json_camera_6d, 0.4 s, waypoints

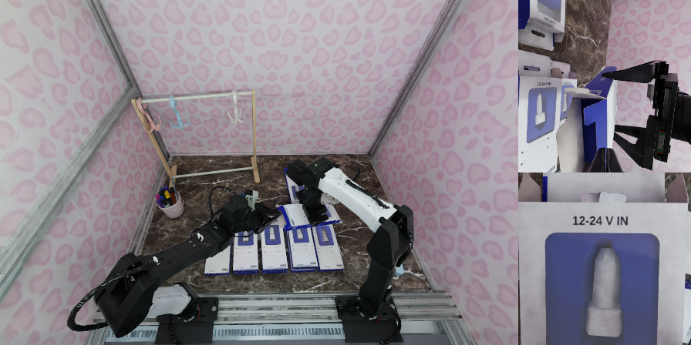R 190 151 796, 12 63 77, 25 73 -64, 89. L 62 146 755, 86 -10 51, 31 -68 -67, 0. Camera 876, 0 -64 -77
{"right": {"position": [0.190, 0.151, 0.796], "rotation": [0.960, -0.272, 0.071, 0.253, 0.727, -0.639], "gripper": 0.089}, "left": {"position": [0.062, 0.146, 0.755], "rotation": [-0.411, -0.729, 0.548, 0.315, -0.677, -0.665], "gripper": 0.000}}

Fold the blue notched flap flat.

{"right": {"position": [0.191, 0.150, 0.795], "rotation": [0.959, -0.275, 0.069, 0.254, 0.729, -0.636], "gripper": 0.087}, "left": {"position": [0.063, 0.144, 0.754], "rotation": [-0.420, -0.728, 0.542, 0.312, -0.677, -0.667], "gripper": 0.000}}
